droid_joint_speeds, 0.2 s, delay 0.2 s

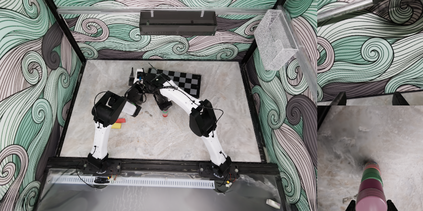R joints 45 129 120 -83 7 107, 319 -19 110, 6 -13 -99, -88 -47 1, 33. L joints -25 129 57 87 -30 23, 513 140 184, 97 7 24, 12 -96 -24, 52. Camera -140 -16 995, 46 3 -89, 3 -100 -2

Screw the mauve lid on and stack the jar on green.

[0.00, 0.00, 0.00, 0.00, 0.00, 0.00, 1.00, 0.00, 0.00, 0.00, 0.00, 0.00, 0.00, 0.44]
